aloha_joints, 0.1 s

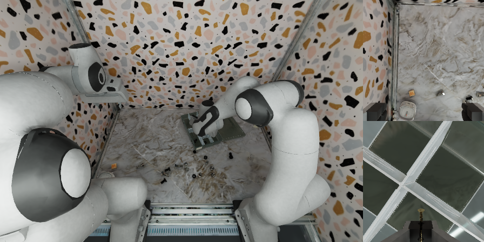R joints 21 34 2 -127 -3 160 106, 493 -87 32, 0 1 -100, -58 -81 0, 2. L joints 5 -27 8 -141 4 114 54, 390 406 383, 0 0 -100, 3 -100 0, 78. Camera -131 68 894, 65 -1 -76, 0 -100 1
[0.091, -0.472, 0.147, -2.464, 0.071, 1.992, 0.949, 1.00, 0.367, 0.590, 0.036, -2.213, -0.046, 2.800, 1.851, 0.03]

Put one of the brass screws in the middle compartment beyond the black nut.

[0.091, -0.472, 0.147, -2.464, 0.071, 1.992, 0.949, 1.00, 0.371, 0.584, 0.031, -2.222, -0.044, 2.804, 1.850, 0.00]
